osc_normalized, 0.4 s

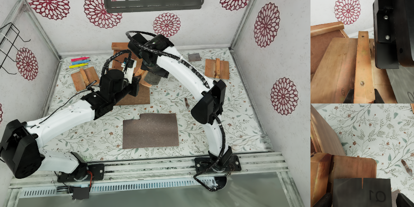R 375 -64 253, 52 -17 -84, -43 -90 -9, 75. L 335 32 249, 80 -48 -36, -51 -86 1, 19. Camera -186 -29 861, 53 -2 -85, -6 -100 -2

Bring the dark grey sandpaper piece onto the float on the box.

[0.001, -0.001, -0.005, -0.013, 0.006, 0.000, -0.61, 0.000, -0.001, 0.001, 0.000, 0.000, 0.000, 1.00]
